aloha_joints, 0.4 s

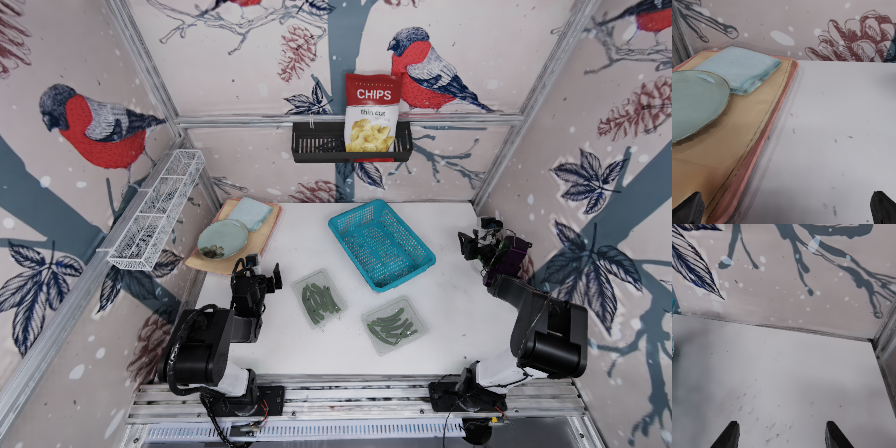R joints -22 91 43 30 -28 -11, 442 -391 171, 95 14 -27, 15 -99 3, 45. L joints -1 88 15 57 -3 -1, 371 302 96, 96 3 -28, 3 -100 0, 97. Camera -107 60 898, 64 -1 -77, -2 -100 0
[-0.016, 1.536, 0.258, 1.001, -0.055, -0.023, 1.00, -0.376, 1.590, 0.753, 0.529, -0.482, -0.190, 0.47]

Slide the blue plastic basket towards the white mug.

[-0.016, 1.536, 0.258, 1.001, -0.055, -0.023, 1.00, -0.213, 1.654, 0.969, 0.203, -0.354, -0.250, 0.47]
